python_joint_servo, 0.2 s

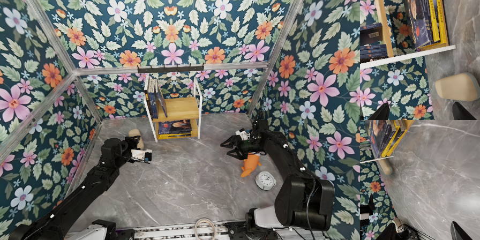R joints -11 81 63 -54 -47 24, 309 -243 183, 34 67 -66, -31 -58 -75, 60. L joints -13 65 38 4 9 92, 359 195 203, 84 -35 -41, -38 15 -91, 70. Camera -99 0 821, 70 -3 -71, -6 -100 -2
right.servo_j([-0.200, 1.412, 1.108, -0.950, -0.824, 0.424])
right.gripper.move(0.060)
left.servo_j([-0.225, 1.127, 0.658, 0.064, 0.153, 1.612])
left.gripper.move(0.070)

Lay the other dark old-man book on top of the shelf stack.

right.gripper.move(0.061)
left.servo_j([-0.226, 1.125, 0.659, 0.073, 0.148, 1.609])
